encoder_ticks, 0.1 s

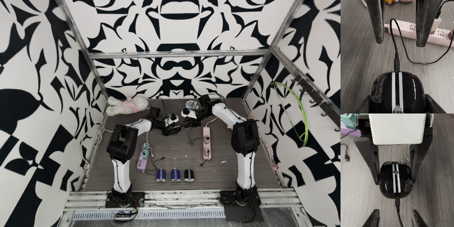R joints 19 123 104 -56 -47 -69, 403 -40 135, -7 75 -66, 100 8 -1, 38. L joints -18 116 74 -10 50 44, 395 28 90, 9 -86 -51, -99 -13 4, 57. Camera -121 67 901, 62 -1 -78, -1 -100 0
2265,3448,3230,1412,1510,1260,38,1840,3367,2892,1931,2621,2554,57

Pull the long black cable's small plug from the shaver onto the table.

2275,3456,3222,1442,1513,1275,38,1841,3364,2908,1934,2659,2569,40
